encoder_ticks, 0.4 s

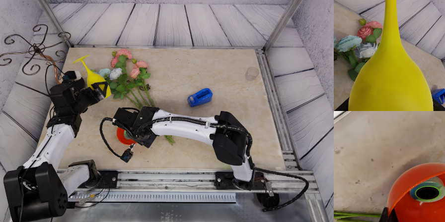R joints 71 117 96 -57 2 -79, 153 109 88, 12 19 -97, 49 84 22, 4. L joints 10 63 29 9 29 -28, 345 286 178, 87 -33 -37, -5 -80 60, 76. Camera -110 -1 846, 46 0 -89, 1 -100 0
2860,3377,3138,1401,2073,1145,4,2167,2763,2375,2150,2372,1732,76

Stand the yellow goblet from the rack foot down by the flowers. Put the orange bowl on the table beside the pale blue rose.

2866,3423,3126,1436,2060,1117,0,2297,2703,2404,1911,2589,1527,35
